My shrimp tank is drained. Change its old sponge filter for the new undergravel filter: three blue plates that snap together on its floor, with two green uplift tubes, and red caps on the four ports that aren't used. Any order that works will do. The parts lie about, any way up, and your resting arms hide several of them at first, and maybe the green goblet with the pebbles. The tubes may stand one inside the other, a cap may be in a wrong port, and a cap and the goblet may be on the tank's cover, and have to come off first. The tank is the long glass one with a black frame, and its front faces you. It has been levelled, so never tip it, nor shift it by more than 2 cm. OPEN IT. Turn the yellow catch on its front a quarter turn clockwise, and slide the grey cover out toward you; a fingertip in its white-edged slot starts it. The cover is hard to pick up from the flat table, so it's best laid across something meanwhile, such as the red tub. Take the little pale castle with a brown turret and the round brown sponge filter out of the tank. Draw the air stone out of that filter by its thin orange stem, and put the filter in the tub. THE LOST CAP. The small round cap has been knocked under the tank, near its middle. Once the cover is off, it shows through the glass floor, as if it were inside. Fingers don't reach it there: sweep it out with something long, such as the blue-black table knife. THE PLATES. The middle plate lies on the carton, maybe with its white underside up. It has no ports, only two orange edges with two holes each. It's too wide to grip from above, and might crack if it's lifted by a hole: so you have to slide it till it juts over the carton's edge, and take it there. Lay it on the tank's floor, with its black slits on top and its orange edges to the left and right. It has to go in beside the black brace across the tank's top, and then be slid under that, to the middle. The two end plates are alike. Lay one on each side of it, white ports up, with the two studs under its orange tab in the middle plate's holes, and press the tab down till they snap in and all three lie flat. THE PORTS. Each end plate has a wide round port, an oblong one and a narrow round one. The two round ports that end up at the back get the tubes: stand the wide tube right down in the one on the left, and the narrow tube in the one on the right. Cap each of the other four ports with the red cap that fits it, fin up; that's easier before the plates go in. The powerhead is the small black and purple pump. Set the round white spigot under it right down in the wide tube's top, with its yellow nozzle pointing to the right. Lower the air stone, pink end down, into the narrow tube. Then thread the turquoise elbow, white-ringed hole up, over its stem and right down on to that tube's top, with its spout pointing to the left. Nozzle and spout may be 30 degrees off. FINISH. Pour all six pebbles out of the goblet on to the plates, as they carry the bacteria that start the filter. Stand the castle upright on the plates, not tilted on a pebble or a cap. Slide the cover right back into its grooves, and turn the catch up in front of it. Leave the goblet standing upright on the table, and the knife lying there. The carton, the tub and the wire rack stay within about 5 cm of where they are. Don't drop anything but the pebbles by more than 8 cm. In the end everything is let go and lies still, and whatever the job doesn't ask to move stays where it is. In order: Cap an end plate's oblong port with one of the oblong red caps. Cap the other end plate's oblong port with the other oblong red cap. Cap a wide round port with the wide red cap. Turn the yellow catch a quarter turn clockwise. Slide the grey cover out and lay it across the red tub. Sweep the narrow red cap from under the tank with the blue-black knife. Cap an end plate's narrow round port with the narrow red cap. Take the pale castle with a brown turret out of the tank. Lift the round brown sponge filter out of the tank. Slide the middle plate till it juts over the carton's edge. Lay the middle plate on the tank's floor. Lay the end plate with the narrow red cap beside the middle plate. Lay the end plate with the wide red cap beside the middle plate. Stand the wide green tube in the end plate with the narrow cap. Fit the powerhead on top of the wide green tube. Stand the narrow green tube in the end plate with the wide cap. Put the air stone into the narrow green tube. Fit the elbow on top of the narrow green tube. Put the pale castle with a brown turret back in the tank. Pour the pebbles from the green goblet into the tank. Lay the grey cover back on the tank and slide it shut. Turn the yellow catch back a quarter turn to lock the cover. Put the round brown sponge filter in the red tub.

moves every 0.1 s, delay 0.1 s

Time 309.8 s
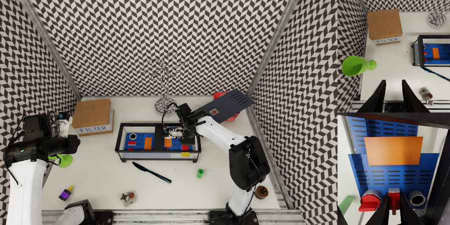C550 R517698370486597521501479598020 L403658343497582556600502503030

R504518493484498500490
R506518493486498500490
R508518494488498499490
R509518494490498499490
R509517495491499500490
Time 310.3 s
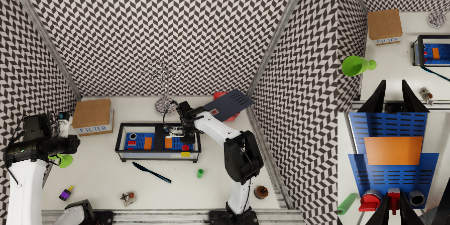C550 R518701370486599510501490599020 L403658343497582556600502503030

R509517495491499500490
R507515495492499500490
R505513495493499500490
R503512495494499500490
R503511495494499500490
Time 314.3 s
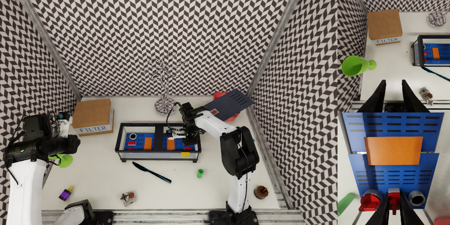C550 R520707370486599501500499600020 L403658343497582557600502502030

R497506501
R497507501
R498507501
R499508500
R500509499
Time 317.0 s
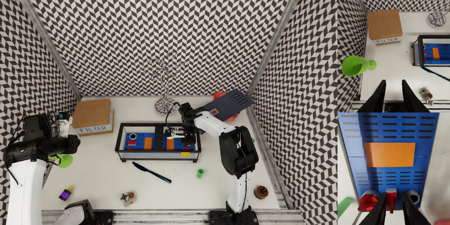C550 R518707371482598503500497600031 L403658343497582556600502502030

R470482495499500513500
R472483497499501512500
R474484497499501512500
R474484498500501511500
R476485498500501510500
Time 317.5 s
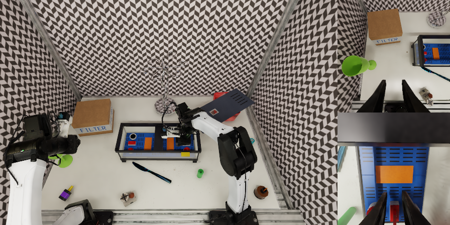C550 R509706369470595501499499600031 L403658343497582556600502502030

R480486497499501509500
R483487496499500508500
R484488496498500507500
R484489495498500507500
R484490494498500507500
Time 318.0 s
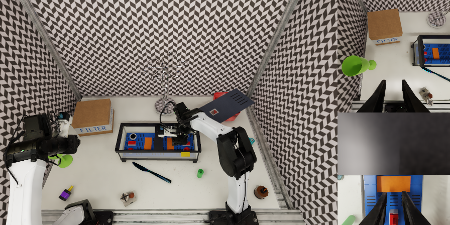C550 R503704370463593501499498600031 L403658343497582556600502502030

R486491495498500506500
R489492495498501504500
R492493494498501503500
R494493494498501502500
R495494494
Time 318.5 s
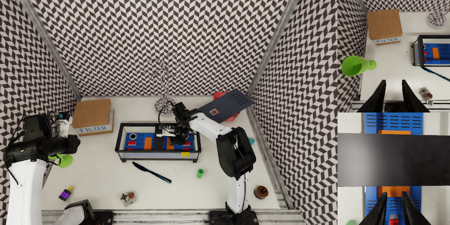C550 R500703370459591502499498600031 L403658343497582556600502502030

R496494494
R496494494
R497494495
R498494496
R500495497
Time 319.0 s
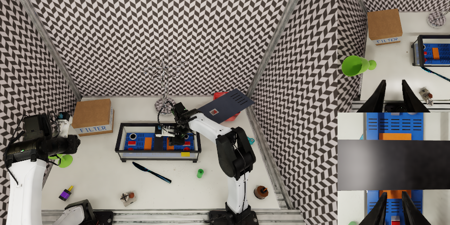C550 R499703369458591500500499600031 L403658343497582556600502502030

R500495499
R500495501
R499495501
R499495502
R499495502
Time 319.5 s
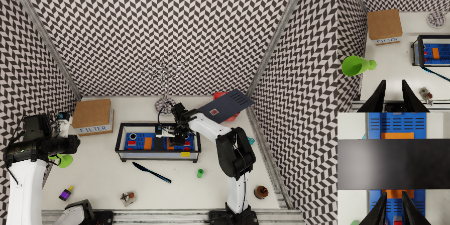C550 R499703368458591499500501600031 L403658343497582556600502502030

R499495502
R499497502
hold
hold
hold
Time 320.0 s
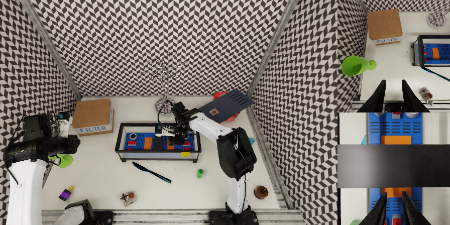C550 R499702368458591500500500600031 L403658343497582556600502502030

R500504501
R500507501
R500508501
R500511501
R500514501
R501515500
R501519498
R502522497
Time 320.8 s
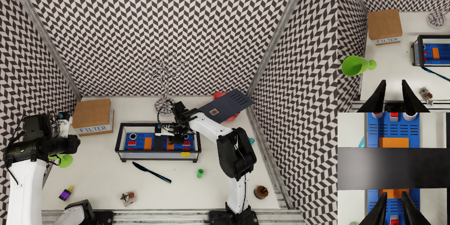C550 R498701369456590502500498600031 L403658343497582556600502502030

R503523496
R502523496
R502525497
R502524497
R503526496497500499500
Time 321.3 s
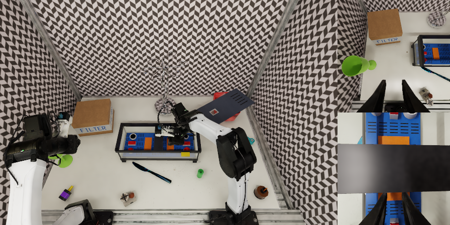C550 R498703370456590503500497600031 L403658343497582556600502502030

R503528495497500498500
R504529494496500498500
R503525496496500498500
R503522497496500498500
R503522496496500498500
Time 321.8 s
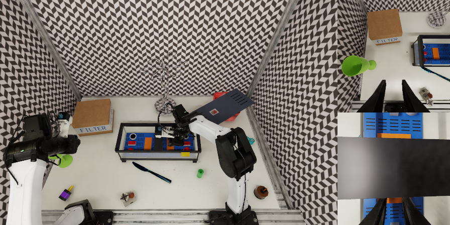C550 R498705369456590503500496600031 L403658343497582556600502502030

R503521496496500498500
R503521496496500498500
R503521495496500498500
R504519495496500498500
R503513496497500498500
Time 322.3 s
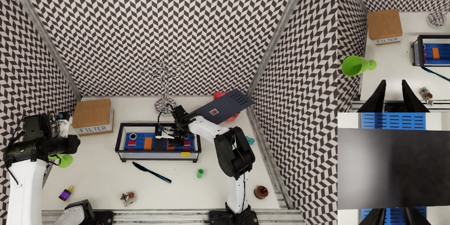C550 R498707369456590503500497600031 L403658343497582556600502502030

R504513496497500498500
R504513496497500497500
R505513496497500497500
R505513496497500497500
R507499493496500496500 L514505499500503500519
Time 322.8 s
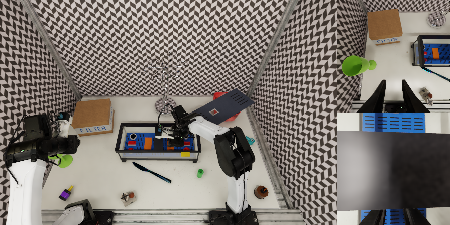C550 R498707369455589503500497600031 L403658343497582556600502502030

R508484489494500495500 L529510499500505500519
R513461490495500496500 L552519496501510500510
R515437494497501497500 L563525495501512500500
R528424497501509499500 L569527496502513499500
R541419495504517500500 L569526499503512499500
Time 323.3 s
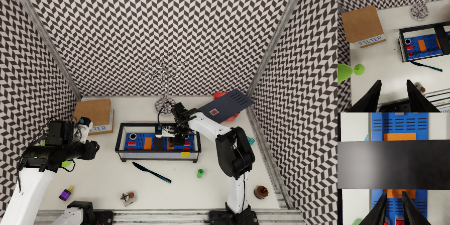C550 R500701367458591497500504600031 L424663340510583555598501481049

R562429487505531500500 L570525501504512499500
R573443482505542500500 L572524502504512498500
R579459475503548500500 L574524504505512498500
R580465476502551500500 L577526504505513498500
R579466479504552501500 L579525502505514497500
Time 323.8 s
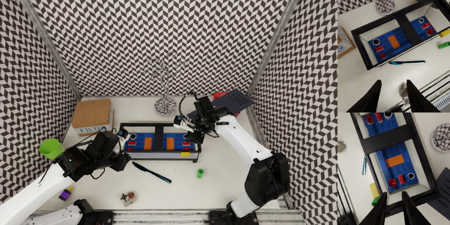C550 R523679360459590517539500592031 L456674336526583549588500453049

R578466478504553501500 L580523501505515496500
R578466476505553502500 L581521501506516495500
R578466475505552503500 L582521500506517496500
R578468474506551503500 L584519499506519495500
R577470473507550504500 L588514499506520494500
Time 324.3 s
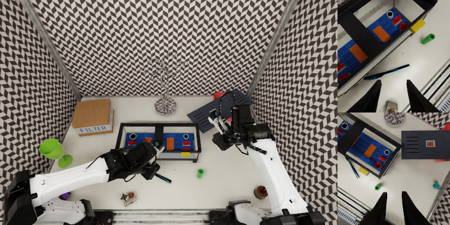C550 R554666352476586544587499549031 L487688333536584540573501432049

R565474476507542502500 L590512498506522493500
R553477480506534501500 L590514495505523493500
R531485487504520500500 L585516494505522494500
R517487493504511499500 L580517494504521495500
R508486496505505498500 L562520499504514496500
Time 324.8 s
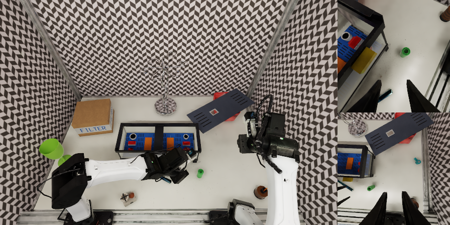C550 R575661346495584554600503506031 L519698331548582530553500415049

R506486498505504497500 L545523504503509497500
R505486498505503497500 L524517504502504498500
R505486498505503497500 L514509503502503498500
R505486498505503497500 L509501502502502498500
R505489499504502497500 L508498502502501498500
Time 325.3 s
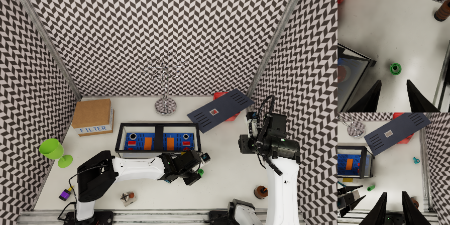C550 R576659345496583556600503503031 L532705332552582526544500410049

R504494500502502498500 L507499502
R502499501 L506501501
L504502501
L502504500
L501503500
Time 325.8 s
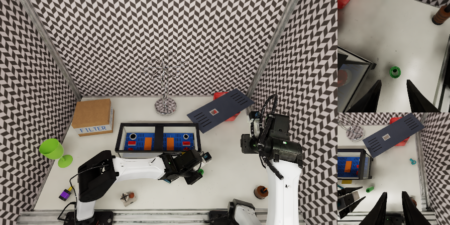C550 R577657344499581558600500501031 L534704332553580527544501410049

hold
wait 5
L505504501500500499500
L508508502
L511511503
L509510502
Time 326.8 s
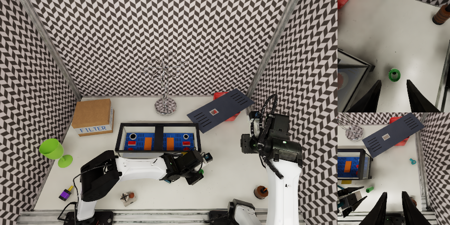C550 R577657345499582558600500501031 L535706333554580527543501410049

L507507502
L506505502
L506505502
L506507502
L504508502
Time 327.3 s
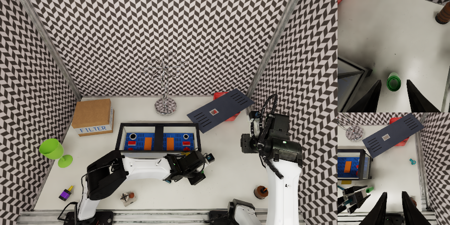C550 R577657345499581558600500501031 L538709334554580527543501410049

L503505501
L501502501
hold
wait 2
L500500500500500500494
L500500500500500500494
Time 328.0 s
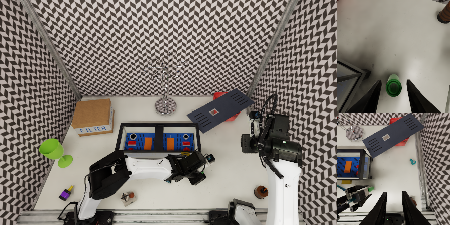C550 R577657345499581558600500501031 L539711334554580527543501410048

L500500500500500500488
L500500500500500500488
L500500500500500500488
L500500500500500500488
L500500500500500500488
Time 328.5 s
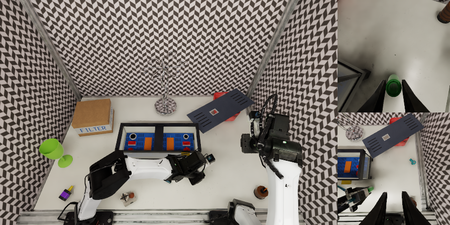C550 R577657345499581558600500501031 L539711334554580527543501410029

L500500500500500500488
L500500500500500500494
L500500500500500500494
L500500500500500500494
L500500500500500500504
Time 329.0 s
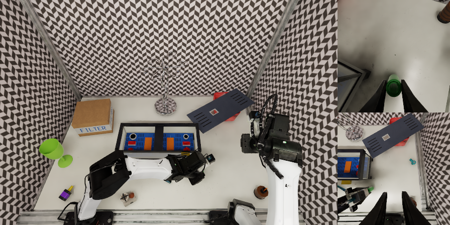C550 R577657345499581558600500501031 L539711334554580527543501410027

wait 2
L499495500
L498490499
L498485499
L498481499
L497477499
L496473499
L495471498
L496467498
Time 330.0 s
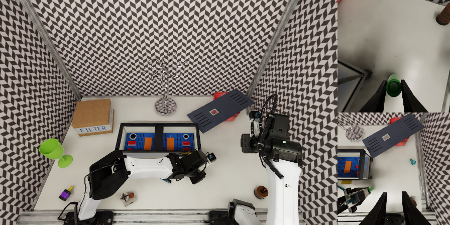C550 R577657345499581558600500501031 L539708334553581526543501410027

L496465498
L495465498500500499500
L495463498
L496460498
L496467498
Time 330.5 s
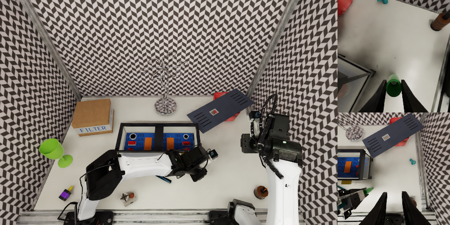C550 R577657345499581558600500501031 L540700334553580526543501410027

L494475497
L492484496
L492487496
L494486497
L495486497
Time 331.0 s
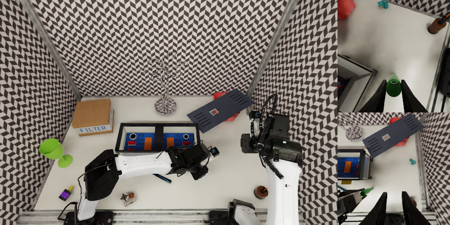C550 R577657345499581558600500501031 L540697334553581526543501410027

L496487498
L498490499
L498497499
L499503499
L499504499
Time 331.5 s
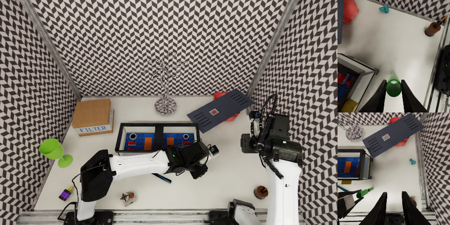C550 R577657345499581558600500501031 L539692334554580527543501410027

L499504499
L500504500
L500503500
L500503500
L500503500
L500503500
L500503500
L500503500
L500503500
L500503500
L500503500
L500503500
L500503500
L500503500
L482499503497489503500
L465494505493478506500
L442482508491463508500
L428465510492453507500
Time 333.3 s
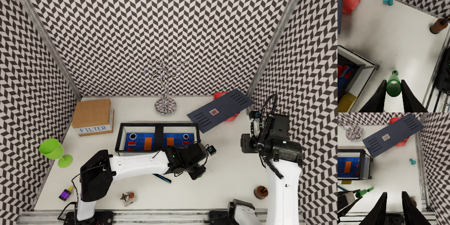C550 R577657345499581558600500501031 L534694334547584528552499415027

L418452513495447505500
L413451514497444505500
L410456517501444505500
L410458520504444504500
L410462527507448503500
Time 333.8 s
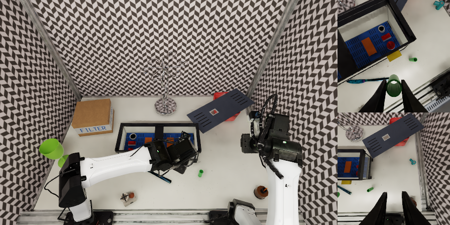C550 R577657345499581558600500501031 L508680336521588543591498458027

L410463536509451501500
L413472548510458501500
L418481553510464501500
L424494558508471502500
L430503560507476503500
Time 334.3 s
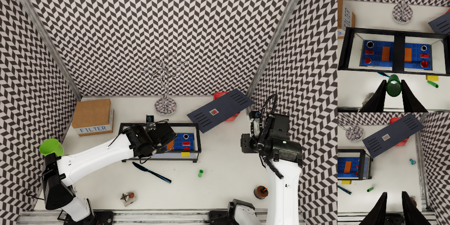C550 R577657345499581558600500501031 L478671351494584553599499512027

L438506562507480503500
L442506562507482502500
L456515552506487503500
L467527541505490503500
L481537524503495504500
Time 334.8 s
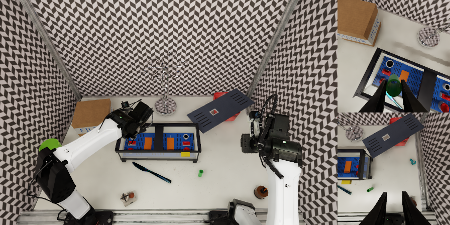C550 R577657345499581558600500501031 L454675373479581554591497540027

L491539514502498503500
L494536509502499503500
L495535506502499503500
L495522505502499503500
L495510506502499503500
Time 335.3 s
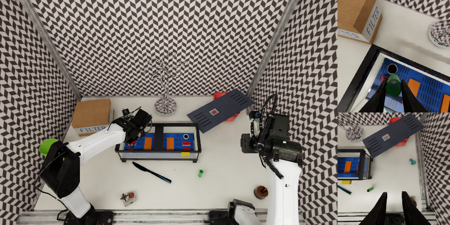C550 R577657345499581558600500501031 L452692375476582552591499542027

L495499507503499502500
L494498505502499503500
L493499503501499503500
L492499502501499504500
L492500502501499504500
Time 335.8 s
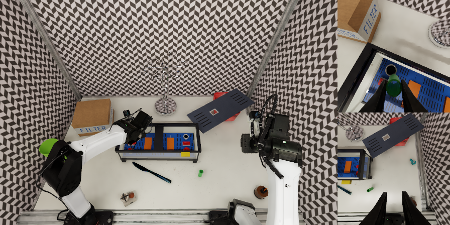C550 R577657345499581558600500501031 L452693376477581554591498542027

L494500502500499503500
L495501501
L497501500
hold
hold
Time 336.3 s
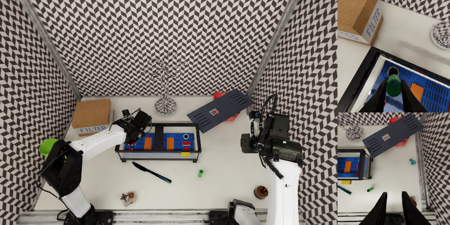C550 R577657345499581558600500501031 L450693377474580554591500543027

hold
L499500502502500503500
L497500505504500507500
L498500505504500506500
L499500506505500507500
L499500507506500508500
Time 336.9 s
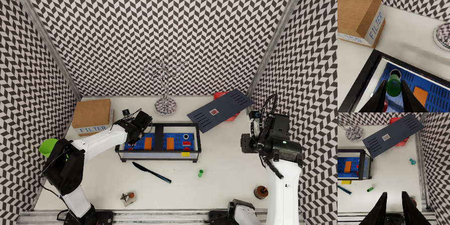C550 R577657345499581558600500501031 L449693378469578555590505543027

L500501507506500509500
L502503505506500509500
L502502503505501506500
L503500502504501504500
L503498501503501501500
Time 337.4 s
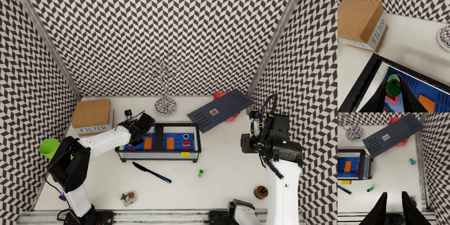C550 R577657345499581558600500501031 L448695380461571558589512544027

L504497501
L504498500
L504499500
L504499500
L503499500
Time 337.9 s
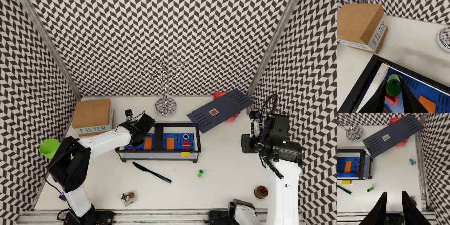C550 R577657345499581558600500501031 L448694380461570560589512544027

L502499500
hold
L500501500
L500503500
L500505500
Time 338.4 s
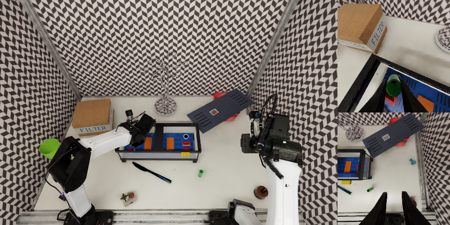C550 R577657345499581558600500501031 L449694380462570560589511543027

L500505500
L500504500
L500503500
L500503500
L500503500
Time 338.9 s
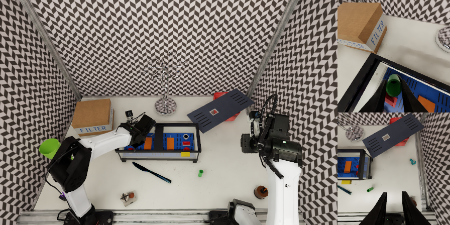C550 R577657345499581558600500501031 L448695380462570561589511543027

L500502500
L500502500
hold
L500502500
L500502500
L500502499
hold
L500502499
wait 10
L501502498
L502502497
L504502496
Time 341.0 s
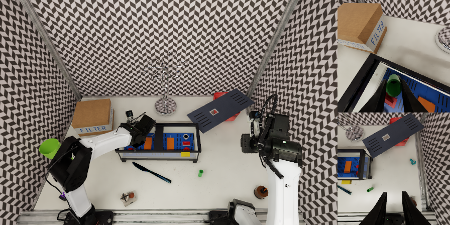C550 R577657345499581558600500501031 L449695381461569561589511544027

L506502495
L505502496
L505501497
L503500498
L502499499
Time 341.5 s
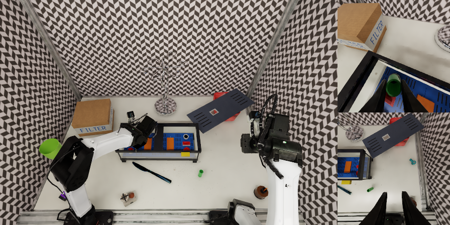C550 R577657345499581558600500501031 L450696380461569561589512543027

L501498499
L501495500
L501495500
L501495500
L501495501
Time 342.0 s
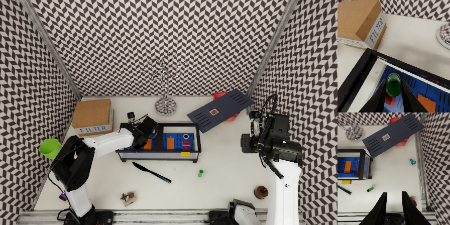C550 R577657345499581558600500501031 L450697379461570560589513543027

L501495501
L502495501
L501495501
L501495501
L501496501
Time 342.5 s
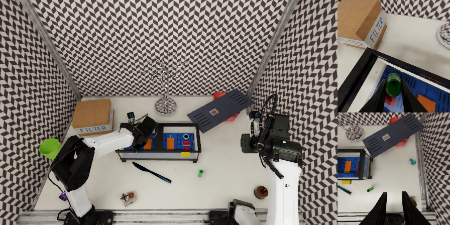C550 R577657345499581558600500501031 L450697379461570560589513543027

L501496501
L501496502
L501496502
L501497502
L501498502
